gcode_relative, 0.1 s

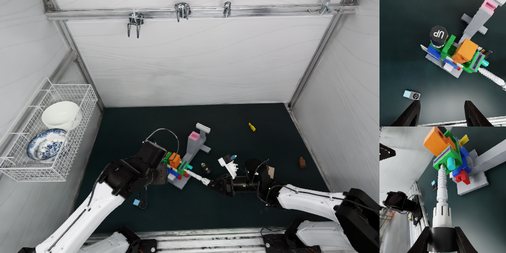R 195 -16 127, 18 92 -36, 59 -39 -71, 30. L 210 192 223, 53 -11 -84, -5 -99 10, 59. Camera -129 82 875, 64 -2 -77, -4 -100 -1

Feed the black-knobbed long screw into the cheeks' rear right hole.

T1 G91 G1 X0.1 Y1.7 Z0.3 A0.0 B0.0 C0.0 S16.9
T2 G91 G1 X0.0 Y0.0 Z0.0 A0.0 B0.0 C0.0 S59.0
